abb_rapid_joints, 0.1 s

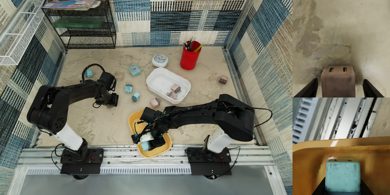R joints 68 88 42 -30 -24 -38, 45 -17 31, -30 37 -88, 92 35 -17, 41. L joints -22 92 48 -32 -4 -13, 291 200 21, 25 -3 -97, -14 -99 0, 67. Camera -184 -19 860, 52 1 -86, -1 -100 -2
T_ROB_R: MoveAbsJ [68.0,87.8,42.4,-29.6,-24.4,-37.9], vmax, fine, tool0;
T_ROB_R: g_MoveTo 41.1;
T_ROB_L: MoveAbsJ [-21.5,92.0,48.3,-31.5,-3.7,-12.9], vmax, fine, tool0;
T_ROB_L: g_MoveTo 67.0;

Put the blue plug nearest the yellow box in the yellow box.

T_ROB_R: MoveAbsJ [68.1,87.7,42.5,-29.8,-24.2,-37.9], vmax, fine, tool0;
T_ROB_R: g_MoveTo 0.0;
T_ROB_L: MoveAbsJ [-21.5,92.0,48.3,-31.6,-3.7,-12.9], vmax, fine, tool0;
T_ROB_L: g_MoveTo 63.6;
